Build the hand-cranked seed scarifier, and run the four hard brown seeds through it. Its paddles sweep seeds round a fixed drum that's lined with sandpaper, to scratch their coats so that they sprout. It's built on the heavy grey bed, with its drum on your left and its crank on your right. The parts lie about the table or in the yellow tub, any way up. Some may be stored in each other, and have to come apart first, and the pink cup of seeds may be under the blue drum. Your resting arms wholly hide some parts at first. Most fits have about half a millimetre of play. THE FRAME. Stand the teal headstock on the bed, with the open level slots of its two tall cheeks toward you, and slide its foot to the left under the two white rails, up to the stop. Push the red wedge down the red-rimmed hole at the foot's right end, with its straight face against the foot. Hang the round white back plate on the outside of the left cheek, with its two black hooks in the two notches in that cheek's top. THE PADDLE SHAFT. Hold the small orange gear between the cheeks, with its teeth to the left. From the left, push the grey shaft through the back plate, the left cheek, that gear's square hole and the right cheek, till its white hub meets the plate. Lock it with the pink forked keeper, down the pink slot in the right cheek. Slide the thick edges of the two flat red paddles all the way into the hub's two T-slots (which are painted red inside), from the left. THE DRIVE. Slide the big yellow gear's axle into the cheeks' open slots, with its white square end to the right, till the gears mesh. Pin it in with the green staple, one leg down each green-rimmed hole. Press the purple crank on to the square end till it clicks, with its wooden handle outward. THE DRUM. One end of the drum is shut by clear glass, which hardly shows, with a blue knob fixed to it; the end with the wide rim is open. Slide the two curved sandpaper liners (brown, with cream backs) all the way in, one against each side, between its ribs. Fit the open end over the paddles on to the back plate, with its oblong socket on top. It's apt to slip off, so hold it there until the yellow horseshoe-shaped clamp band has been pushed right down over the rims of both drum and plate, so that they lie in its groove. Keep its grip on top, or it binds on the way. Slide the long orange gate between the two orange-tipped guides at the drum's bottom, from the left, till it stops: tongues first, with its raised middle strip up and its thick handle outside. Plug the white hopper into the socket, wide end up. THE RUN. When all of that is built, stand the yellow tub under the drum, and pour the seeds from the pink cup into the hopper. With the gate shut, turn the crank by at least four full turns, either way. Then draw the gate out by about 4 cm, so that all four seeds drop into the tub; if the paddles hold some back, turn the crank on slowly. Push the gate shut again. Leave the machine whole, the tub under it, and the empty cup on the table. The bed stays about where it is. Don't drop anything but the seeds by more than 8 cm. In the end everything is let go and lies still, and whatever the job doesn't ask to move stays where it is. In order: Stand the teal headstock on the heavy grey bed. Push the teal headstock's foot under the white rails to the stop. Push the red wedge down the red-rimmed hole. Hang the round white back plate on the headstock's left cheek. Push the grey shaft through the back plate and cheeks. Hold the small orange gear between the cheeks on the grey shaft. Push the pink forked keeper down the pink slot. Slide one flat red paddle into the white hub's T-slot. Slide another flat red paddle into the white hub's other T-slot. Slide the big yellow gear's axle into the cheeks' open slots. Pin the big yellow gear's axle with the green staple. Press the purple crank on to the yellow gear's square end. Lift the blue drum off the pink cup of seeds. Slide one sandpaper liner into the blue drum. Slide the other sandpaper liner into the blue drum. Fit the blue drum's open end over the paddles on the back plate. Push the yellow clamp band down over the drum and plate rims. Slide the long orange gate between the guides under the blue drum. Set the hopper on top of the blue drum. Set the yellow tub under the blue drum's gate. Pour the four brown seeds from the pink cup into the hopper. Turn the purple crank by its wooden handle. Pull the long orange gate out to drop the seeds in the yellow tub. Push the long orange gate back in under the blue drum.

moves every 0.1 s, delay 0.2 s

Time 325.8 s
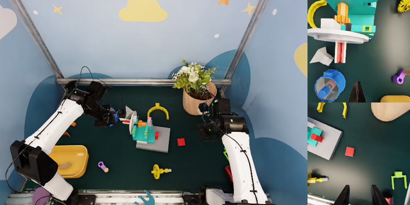C551 R559670344489590542597500526036 L454674357542590511493515401000

L501494496
L501497498
hold
hold
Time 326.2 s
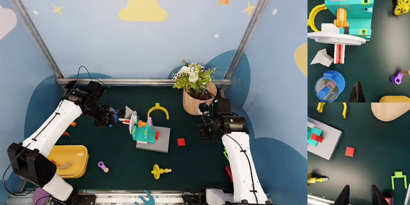C551 R559670344489590542597500526036 L454672355544589511492515401000

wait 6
R498505501499496498500
R496509502498492496500
R493517504496486494506
R492523506495482492506
R492527506495479491509
